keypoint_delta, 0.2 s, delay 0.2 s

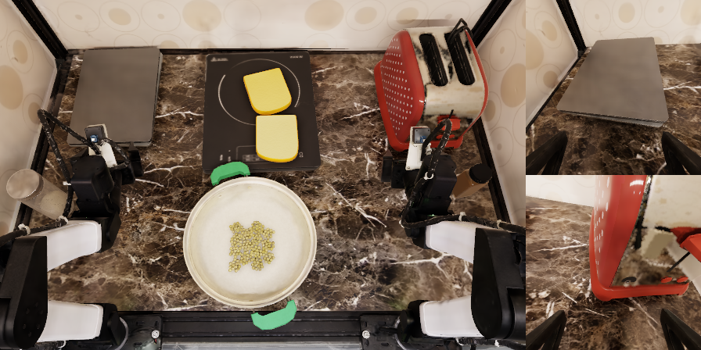R 340 771 392, 15 45 88, 98 -19 -7, 93. L -355 754 393, -24 40 89, 97 13 20, 93. Camera 847, -1 92 40, 100 1 0

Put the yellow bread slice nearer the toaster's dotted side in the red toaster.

R496492464536484499435493518 L510482503486509483559514517
